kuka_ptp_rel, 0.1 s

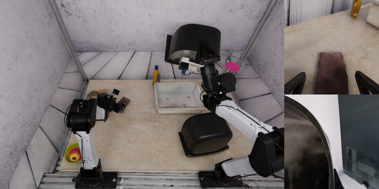R joints 19 79 61 56 3 -96, 393 -186 527, 76 19 62, -62 -9 78, 4. L joints 0 118 51 34 27 15, 482 225 46, 75 -46 -48, -52 -85 0, 84. Camera -176 53 880, 65 2 -76, 0 -100 -3

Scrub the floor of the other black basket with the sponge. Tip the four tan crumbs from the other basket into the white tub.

R: PTP_REL {A1 -0.25, A2 -0.29, A3 -0.58, A4 1.00, A5 -1.47, A6 -1.82}
R: GRIP(0.0)
L: PTP_REL {A1 0.01, A2 -0.06, A3 -0.04, A4 -0.30, A5 0.01, A6 0.18}
L: GRIP(85.6)
